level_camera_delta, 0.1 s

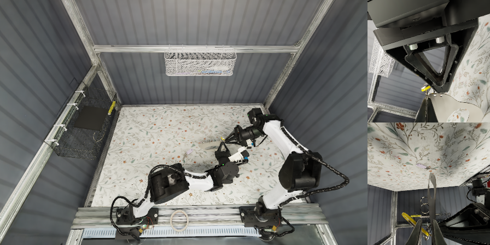R 231 714 424, -76 65 1, -8 -8 -99, 13. L 200 707 401, 6 1 100, 40 92 -4, 2. Camera 900, 0 79 61, 100 0 0

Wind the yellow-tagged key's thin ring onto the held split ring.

R500492499505499508501 L500513500497499474498
